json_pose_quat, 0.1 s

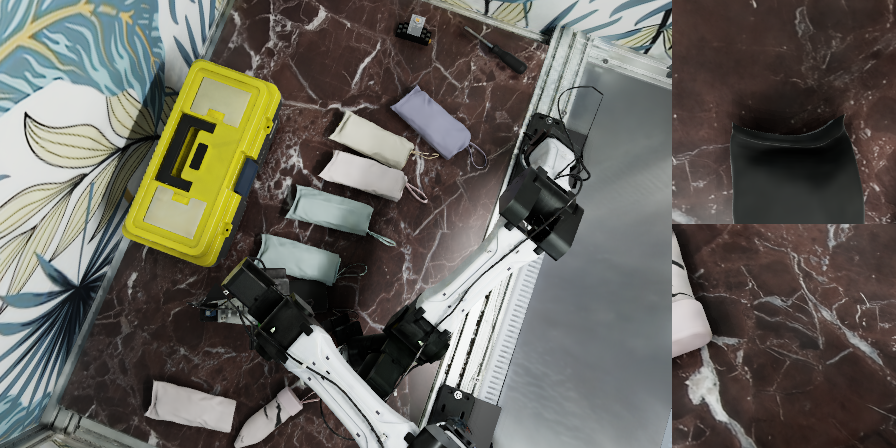R 284 230 79, 60 44 -67, 60 -80 2, 93. L 424 180 80, 32 13 -94, 39 -92 1, 93. Camera 312 72 909, 4 -11 -99, -94 -35 0
{"right": {"position": [0.284, 0.230, 0.079], "rotation": [0.121, -0.866, -0.292, -0.387], "gripper": 0.093}, "left": {"position": [0.424, 0.180, 0.080], "rotation": [0.031, -0.965, -0.196, -0.172], "gripper": 0.093}}

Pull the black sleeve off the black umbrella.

{"right": {"position": [0.281, 0.224, 0.094], "rotation": [0.121, -0.865, -0.270, -0.404], "gripper": 0.094}, "left": {"position": [0.419, 0.174, 0.079], "rotation": [0.049, -0.959, -0.210, -0.183], "gripper": 0.094}}
